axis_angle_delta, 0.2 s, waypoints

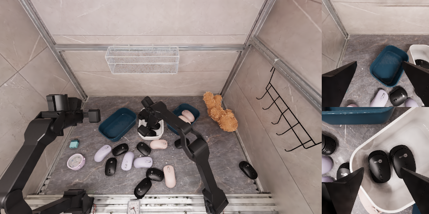R 394 14 86, 14 28 -95, 81 -58 -5, 69. L 356 305 283, 76 -1 -65, 0 -100 1, 86. Camera -48 -56 803, 65 -1 -76, -1 -100 0

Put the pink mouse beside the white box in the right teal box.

right position: -0.1 0.0 0.5; rotation: 0.64 -0.77 -0.02 1.3; gripper: 6.9
left position: 0.0 0.0 0.0; rotation: -0.18 -0.68 -0.71 0.1
